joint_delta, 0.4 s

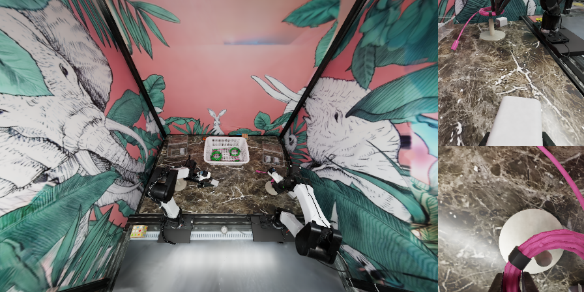R joints -14 56 38 -56 -12 -42, 194 -316 103, 31 14 -94, 47 -88 3, 15. L joints -10 98 42 -28 74 85, 217 94 101, -16 -95 -27, -99 17 0, 38. Camera -119 63 900, 63 -1 -77, 0 -100 2

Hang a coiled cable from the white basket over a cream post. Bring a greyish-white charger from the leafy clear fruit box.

R499502500502471490485 L500500500500500500480
